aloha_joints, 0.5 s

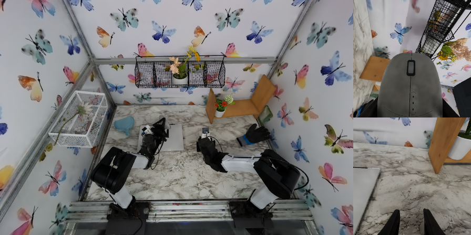R joints 44 94 38 25 40 16, 361 -99 118, 92 1 -40, 4 -100 6, 32. L joints -24 96 30 69 -1 -105, 408 126 203, 92 -39 5, 5 25 97, 62. Camera -119 65 884, 64 -1 -77, -1 -100 0
[-0.411, 1.681, 0.525, 1.213, -0.023, -1.837, 0.67, 0.776, 1.638, 0.670, 0.436, 0.692, 0.275, 0.34]

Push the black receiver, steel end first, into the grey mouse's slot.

[-0.411, 1.683, 0.526, 1.213, -0.023, -1.837, 0.55, 0.881, 1.871, 0.971, -0.255, 1.072, 1.071, 0.35]
